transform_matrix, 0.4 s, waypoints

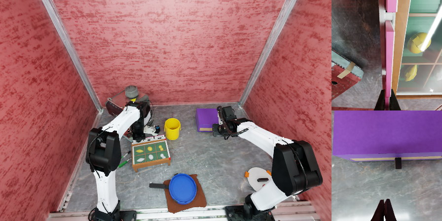R 390 -253 114, 50 -4 -87, -7 -100 1, 0. L 353 211 114, -4 14 -99, -99 -17 2, 3. Camera -99 62 803, 70 -1 -71, -4 -100 -2
right matrix: 0.865 -0.067 0.497 0.390 -0.054 -0.998 -0.041 -0.253 0.499 0.009 -0.867 0.114; gripper: 0.000
left matrix: 0.162 -0.986 -0.039 0.353 -0.977 -0.166 0.137 0.211 -0.141 0.016 -0.990 0.114; gripper: 0.003

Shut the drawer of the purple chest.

right matrix: 0.865 -0.067 0.497 0.390 -0.054 -0.998 -0.041 -0.253 0.499 0.008 -0.867 0.114
left matrix: 0.155 -0.988 -0.016 0.354 -0.987 -0.155 0.032 0.209 -0.034 0.011 -0.999 0.110; gripper: 0.000
